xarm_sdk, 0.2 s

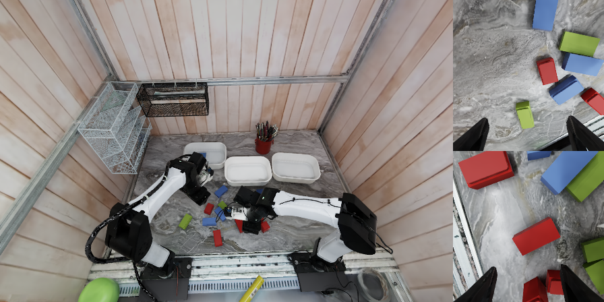R 145 -28 77, 1 25 -97, 99 -16 -4, 69. L 253 182 127, 6 -5 -100, -65 -76 0, 82. Camera -121 48 897, 63 0 -78, -3 -100 -2
right.set_servo_cartesian([144.5, -27.6, 77.4, -177.9, -14.2, 80.0])
right.set_gripper_position(621)
left.set_servo_cartesian([252.6, 182.4, 127.1, 179.8, -4.4, -40.3])
left.set_gripper_position(741)

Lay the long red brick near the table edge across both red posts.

right.set_servo_cartesian([138.1, 2.7, 83.6, -179.8, -6.8, 83.7])
right.set_gripper_position(737)
left.set_servo_cartesian([252.6, 182.3, 127.3, 179.7, -4.5, -40.3])
left.set_gripper_position(746)
